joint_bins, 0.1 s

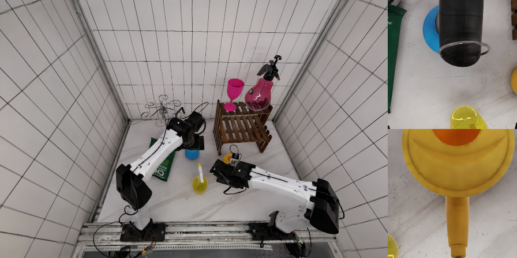R joints 56 84 63 -59 26 71, 216 -110 136, 45 -12 -88, -27 -96 -1, 75. L joints -37 102 106 -75 -7 -35, 332 87 238, 34 -10 -94, -2 -99 10, 92. Camera -117 84 894, 65 -2 -76, -1 -100 2

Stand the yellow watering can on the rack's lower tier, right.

126 128 123 135 127 124 204 128 128 128 128 128 128 255
